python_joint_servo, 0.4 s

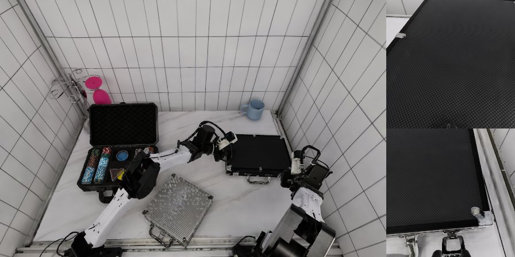R joints -40 71 32 -8 -23 -22, 284 -459 104, 72 -11 -68, -16 -99 -1, 16. L joints -46 153 123 0 31 18, 423 -246 76, 16 -89 -42, -99 -16 -4, 0. Camera -126 -59 881, 65 -1 -76, -1 -100 -1
right.servo_j([-0.702, 1.242, 0.565, -0.136, -0.407, -0.383])
right.gripper.move(0.016)
left.servo_j([-0.796, 2.664, 2.143, 0.008, 0.534, 0.317])
left.gripper.move(0.000)

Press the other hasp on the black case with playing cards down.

right.servo_j([-0.704, 1.275, 0.579, -0.120, -0.422, -0.397])
right.gripper.move(0.017)
left.servo_j([-0.798, 2.684, 2.135, -0.051, 0.528, 0.326])
